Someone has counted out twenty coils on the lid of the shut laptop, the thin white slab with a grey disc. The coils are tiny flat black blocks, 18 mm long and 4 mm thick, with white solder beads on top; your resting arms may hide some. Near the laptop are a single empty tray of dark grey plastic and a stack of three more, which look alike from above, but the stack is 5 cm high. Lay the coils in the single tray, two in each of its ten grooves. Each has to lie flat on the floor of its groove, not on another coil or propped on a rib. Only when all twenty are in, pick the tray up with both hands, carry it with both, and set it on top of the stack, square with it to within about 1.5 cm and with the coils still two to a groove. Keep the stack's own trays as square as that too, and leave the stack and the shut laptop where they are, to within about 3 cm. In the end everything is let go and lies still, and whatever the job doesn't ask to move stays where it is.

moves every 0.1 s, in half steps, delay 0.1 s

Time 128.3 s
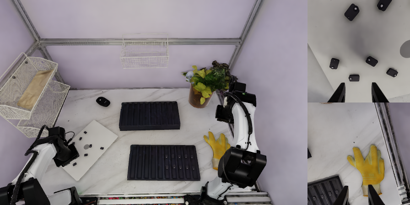C550 R588672368508596527595501470027 L396713331496599512579496561033

L498512491
L497508493
L498502498
hold
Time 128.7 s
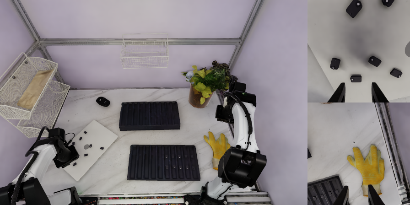C550 R588672368508596527595501470027 L396714330496599511579496561033

hold
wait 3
L501512496492500499500
L502526490485500495500
L503536484479500494500
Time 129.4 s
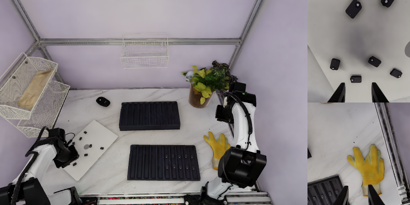C550 R588672368508596527595501470027 L396715330497599511580496560033

L505538483477500494500
L503528486483500495500
L502520490487500495500
L501506496494500499500
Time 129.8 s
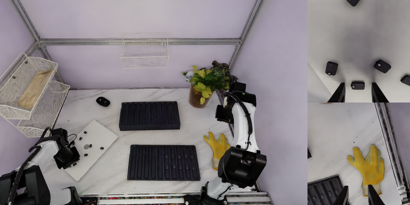C550 R588672368508596527595501470027 L396719328499600501580500560033

L500500498498498500500
hold
hold
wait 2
L500498500500498500476
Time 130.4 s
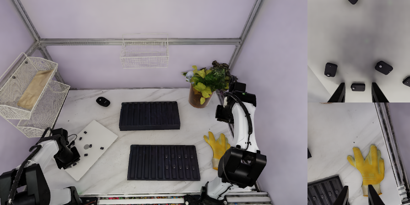C550 R588672368508596527595501470027 L396720328500600500580500560033

L500496500500500500476
L497482507509500504488
L495466513519500506493
L507450518525506507493
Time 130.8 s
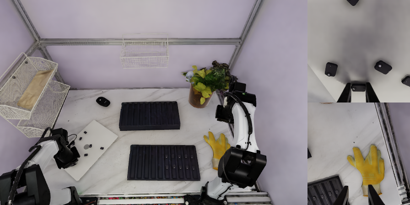C550 R588672368508596527595501470027 L396719329499600503580499560017

L520446514525512507493
L554458504514530503490
L584468496504544501490
L608478490496556499490
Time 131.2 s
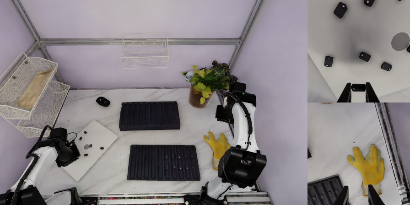C550 R588672368508596527595501470027 L401711331497599517585494552017

L616482489494560499490
L622480492496564499490
L625478495498566500490
L633482497496572501490
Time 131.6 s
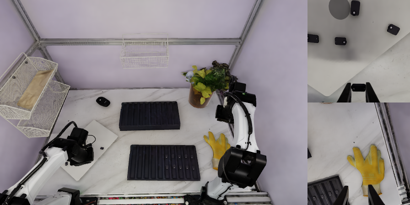C550 R588672368508596527595501470027 L421709329503599514599495516017

L641484496495574503490
L655486497497584504490
L664488496501590504490
L671492500506596503490
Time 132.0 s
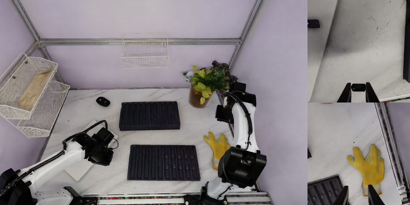C550 R588672368508596527595501470027 L445707327507599508596496472017

L675496502508600501490
L674502506510600500490
L673504508510600500490
L664510506510596500490
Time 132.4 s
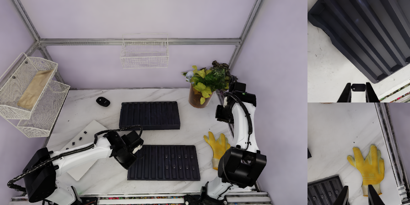C550 R588672368508596527595501470027 L472707325508600505569498428017

L656516503510594502490
L635522499507588505490
L622526499505584507490
L590528497502570511490
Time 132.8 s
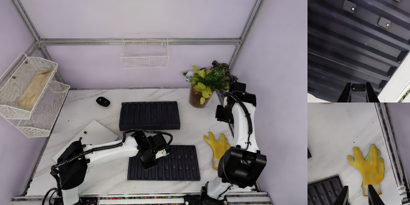C550 R588672368508596527595501470027 L498709326511599505531501405017

L566530494502558513490
L534526492500540512490
L520522492500528512490
L505516493498518510490
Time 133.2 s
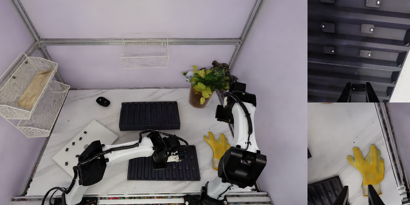C550 R588672368508596527595501470027 L510713326509600503505503400017

L505512497499512506490
L503512496499508504490
L503512496499506504490
L505512497499506504490
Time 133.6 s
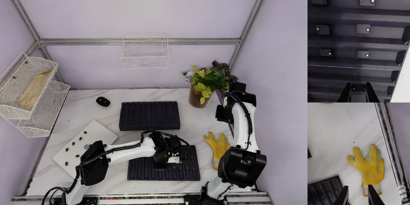C550 R588672368508596527595501470027 L510713326507600503501503400017

L505512497499506504490
L505510497
L502508498
hold
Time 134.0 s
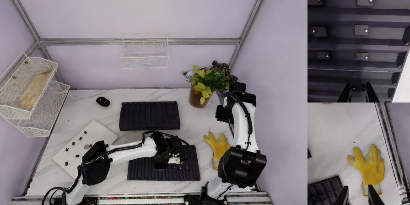C550 R588672368508596527595501470027 L510714326506600502499502400017

hold
hold
hold
hold
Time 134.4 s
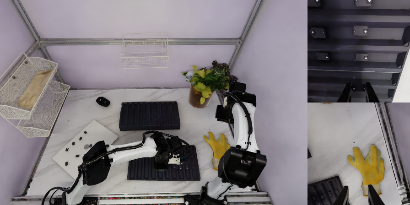C550 R588672368508596527595501470027 L510715326506600502498502400017

hold
L498514500499498504490
L496526497499498506490
L494534497497500507490
L493536495496500509490
L495528495497500507490
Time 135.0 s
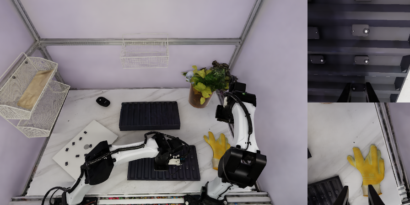C550 R588672368508596527595501470027 L510718326503600501498501400017

L494522497
L498510498
L498504498
L498502498500498500514
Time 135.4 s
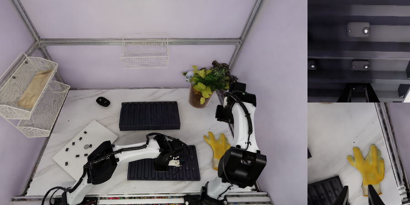C550 R588672368508596527595501470027 L509721325500600500498500400017

L498502498500498500511
L504474501503498493508
L510446502507500487500
L502418509508496479507
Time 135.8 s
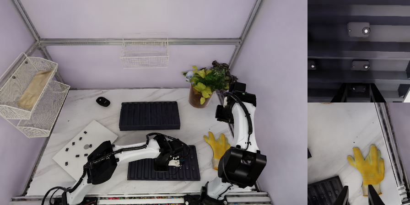C550 R588672368508596527595501470027 L509721325500600500498500400028

L497388516511494472507
L457384533514484470500
L420400546513476474500
L373440568507464483500
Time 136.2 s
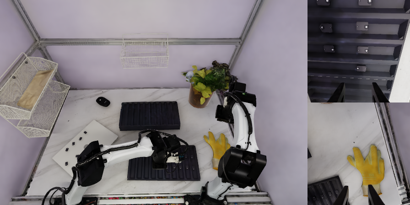C550 R588672368508596527595501470027 L507708327510599505500505400034

L353470580506458491500
L346490581503456494500
L347496577503456496500
L350498573505458497500
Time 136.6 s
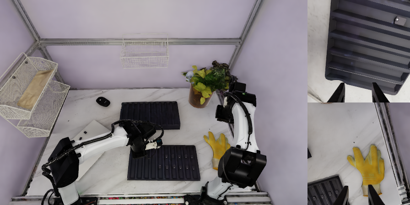C550 R588672368508596527595501470027 L481705339509599507524505403034

L348500573505460497500
L348502573504462499500
L346504573504464499500
L346506571504466499500
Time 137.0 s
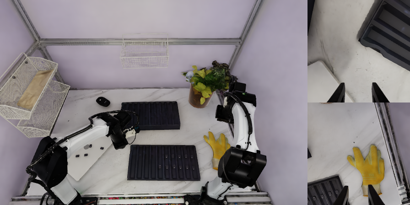C550 R588672368508596527595501470027 L454706351505600508548505412034

L347506569506466499500
L347504567506466499500
L349510567504466501500
L353516568502468500500
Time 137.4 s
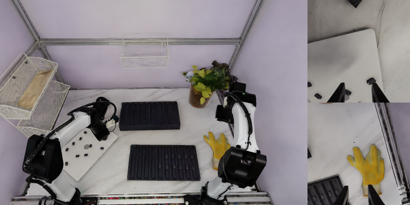C550 R588672368508596527595501470027 L428708363501600509567505426034

L358520573502468500500
L380518563502474500500
L400516554502478500500
L436514537500486498500
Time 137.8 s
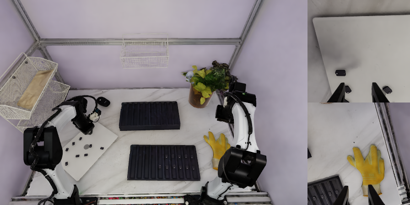C550 R588672368508596527595501470027 L404712373499600507581505441034

L461512523500492498500
L482506509
L493500503
L497496504
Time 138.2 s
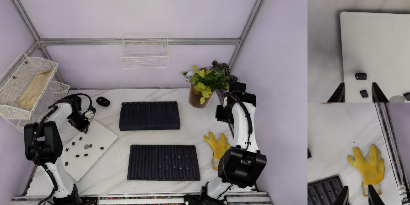C550 R588672368508596527595501470027 L398714377499600506583504445034

L497496504
L497496504
hold
hold
hold
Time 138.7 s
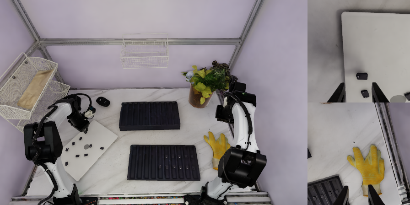C550 R588672368508596527595501470027 L397714377499600506583504445034

hold
L504498503
hold
hold
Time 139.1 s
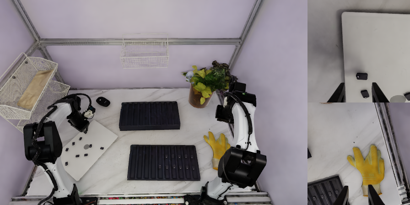C550 R588672368508596527595501470027 L397714377499600506583504445034

hold
L502512498498500500500
L503526494494500499500
L503534493490500498500
L502542488488500500500
L502532488490500500500
L501520492494500501500
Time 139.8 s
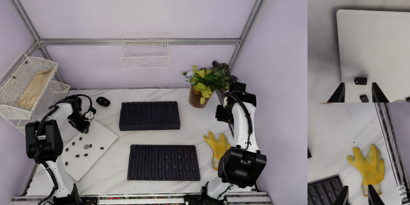C550 R588672368508596527595501470027 L397718376500600503583502445034

L501512494
L501512492
L501512494
L501512492
L501512494
L499508494
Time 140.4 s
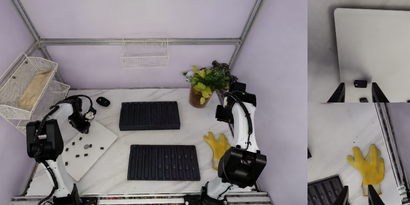C550 R588672368508596527595501470027 L397719376500600502583501445034

L499506494
L499504496
L499504496
L499504496
L499504496
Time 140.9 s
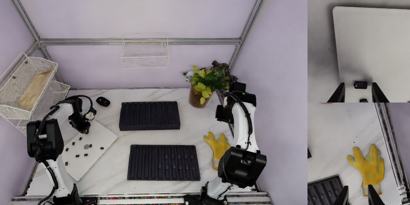C550 R588672368508596527595501470027 L397719376500600502583501445034

L501502496
hold
hold
hold
L500500500500500498475
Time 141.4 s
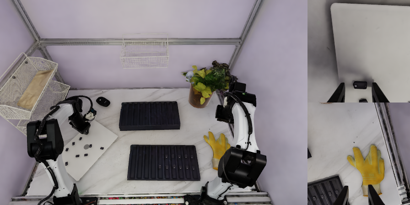C550 R588672368508596527595501470027 L397719376500600501583501445034

L500500500500500500475
L499478504506500499487
L500456510514500501493
L513432508520504502493
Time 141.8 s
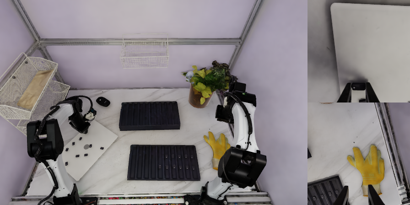C550 R588672368508596527595501470027 L397719376500600501583501445017

L527410507528508501493
L566406494528518501490
L603418483522526500490
L639446467514534499490
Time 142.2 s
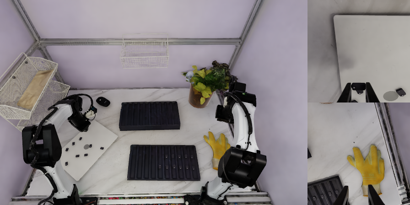C550 R588672368508596527595501470027 L403710375499599510580507441017

L655468456507538497490
L656480448505538497490
L656482450505538497490
L656480450505536495490
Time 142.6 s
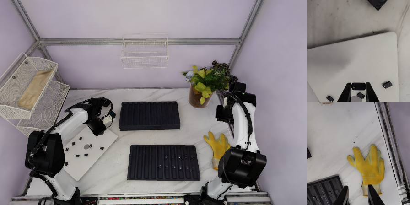C550 R588672368508596527595501470027 L429708367502599511564507423017

L656478452505536495490
L658480452505536495490
L659482455505536495490
L662488459503534494490
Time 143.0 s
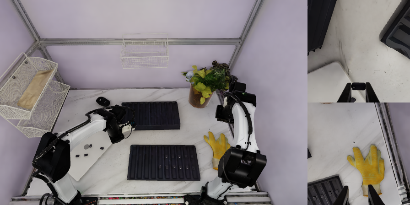C550 R588672368508596527595501470027 L456708357506599509543506410017

L660494459503534496490
L661500457500534498490
L659502455500536500490
L649506455498536502490
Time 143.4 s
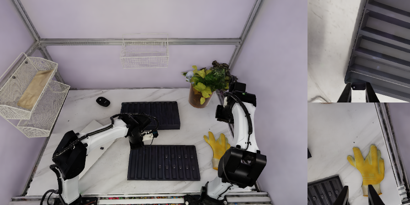C550 R588672368508596527595501470027 L483710349509599508522506403017

L634508456497534504490
L600508464497526506490
L575508469497522507490
L541504479497514507490
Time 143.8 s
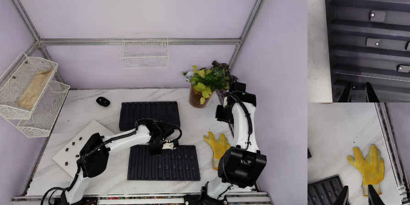C550 R588672368508596527595501470027 L506714342508600505504505400017

L521500488497510506490
L505494493497506504490
L502490498
L504488499
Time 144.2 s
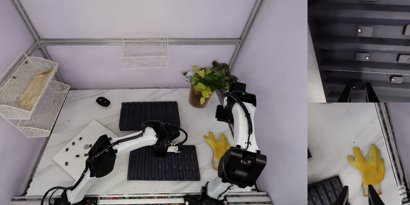C550 R588672368508596527595501470027 L509716340505600503501503400017

L506488499
L506488499
L506488501
L506490501
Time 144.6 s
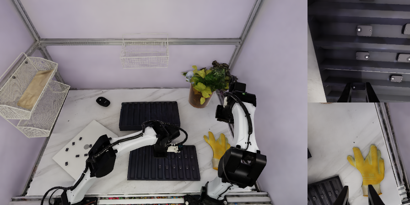C550 R588672368508596527595501470027 L509715340505600503500503400017

L504494499
hold
hold
hold
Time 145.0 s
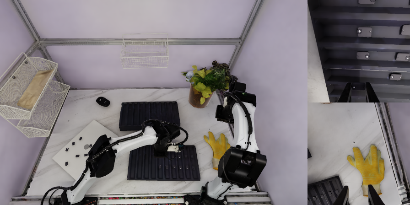C550 R588672368508596527595501470027 L510714341506600503499503400017

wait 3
L500512498498500502490
L499526494497500506490
L497536493497500507490
L495538493494500509490
L494528497497500507490
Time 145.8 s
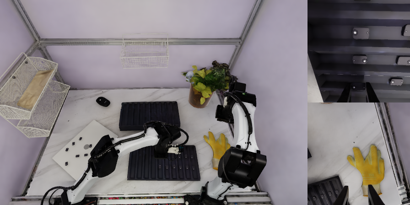C550 R588672368508596527595501470027 L510718340503600501498501400017

L494518499
L496508501
L496504501
L496502501500498502514
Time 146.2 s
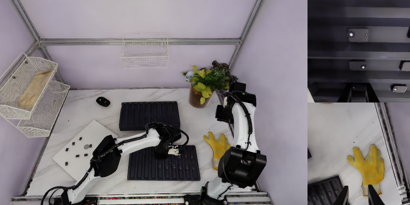C550 R588672368508596527595501470027 L510721339501600500498500400017

L496502501500498500511
L501472504503498494509
L505444507506498489500
L502416509512496482507
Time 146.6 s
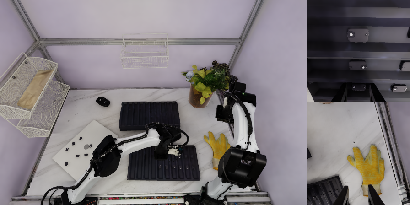C550 R588672368508596527595501470027 L510721339501600500498500400028

L498390510515492476507
L473380511515480472500
L449390513513468472500
L414424512508452477500
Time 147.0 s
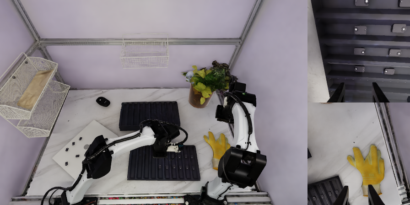C550 R588672368508596527595501470027 L508709339509600505501505400034

L394450521506440481500
L376470521503426484500
L370476520501420486500
L359482516500414488500
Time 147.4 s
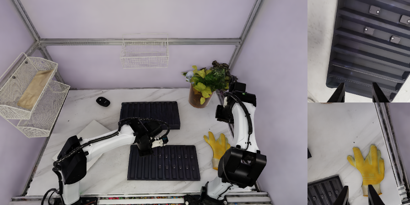C550 R588672368508596527595501470027 L489703339511599507528504404034

L352488517500410490500
L347496514497410493500
L345502511497410495500
L344510509496410497500
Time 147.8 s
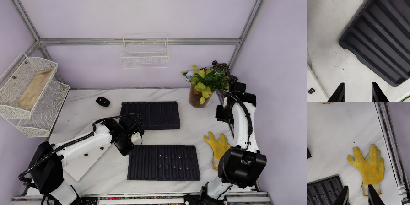C550 R588672368508596527595501470027 L464703340508599508567501425034

L342514505496410499500
L342520505500412498500
L342526505502412498500
L349530504505418497500
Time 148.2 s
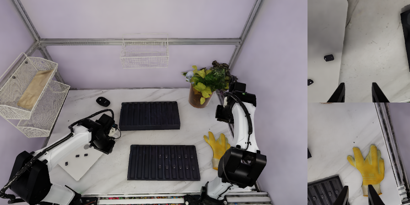C550 R588672368508596527595501470027 L437706341503600507593499464034

L358532508507424497500
L384530511508436500500
L404528510510448500500
L437520510510464500500
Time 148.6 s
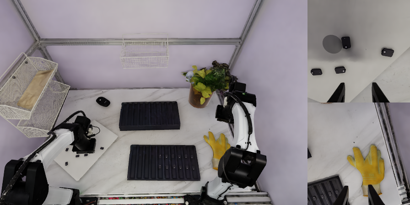C550 R588672368508596527595501470027 L414711341501600506600499504034

L458518506508476501500
L479512504506486501500
L487510502506492501500
L491510496504494501500
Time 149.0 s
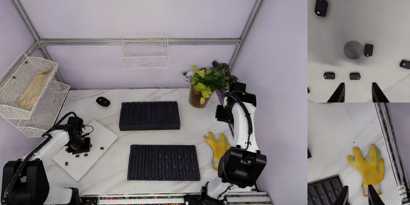C550 R588672368508596527595501470027 L409713343500600509599498515034

L491510494502494502500
L491508494502494502500
L493508495502494502500
L493506495502494502500
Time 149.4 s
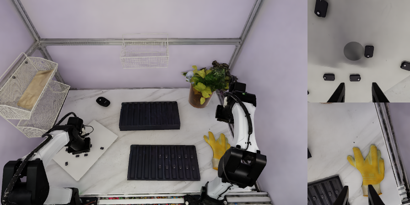C550 R588672368508596527595501470027 L409714343501600509599498515034

L494500499
L496496501
L495496503
L498496502
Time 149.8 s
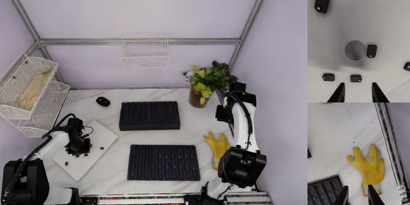C550 R588672368508596527595501470027 L408715342500600509598498517034

hold
hold
hold
hold
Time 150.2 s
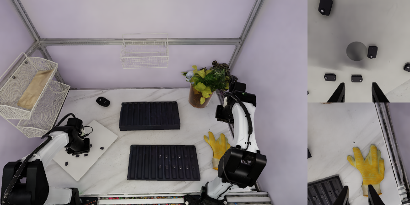C550 R588672368508596527595501470027 L408714343500599510598498518034

L499512494494502499500
L500524490486502499500
L498536487482502499500
L499542484478500500500
L501534486482500499500
L500524490486502499500
